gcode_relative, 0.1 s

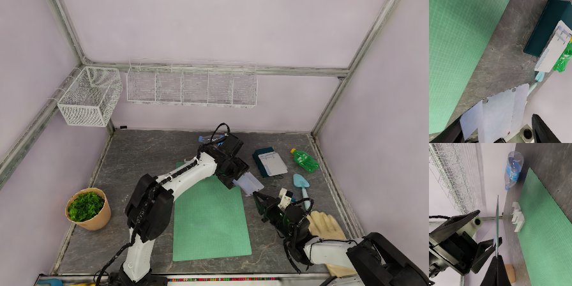R 314 -85 145, 80 59 -16, -13 -8 -99, 1. L 376 -21 157, 24 -50 -83, 60 -59 54, 68. Camera -95 85 881, 66 1 -75, 7 -100 6

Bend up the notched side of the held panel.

T1 G91 G1 X0.0 Y0.0 Z0.0 A-7.4 B-5.4 C1.8 S0.0
T2 G91 G1 X0.0 Y0.0 Z0.0 A0.0 B0.0 C0.0 S66.9
